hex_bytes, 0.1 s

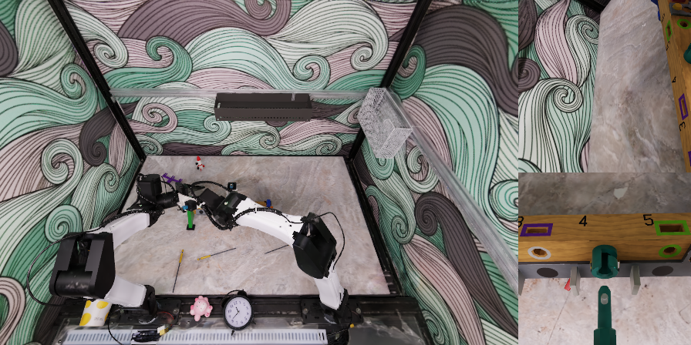R -92 748 428, 0 86 51, 100 1 -1, 11. L -213 702 502, 83 28 48, 4 84 -55, 36. Camera 896, 1 76 65, 100 -1 0

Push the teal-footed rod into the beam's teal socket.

8057F7809800800800FFF8008008008008008009D7
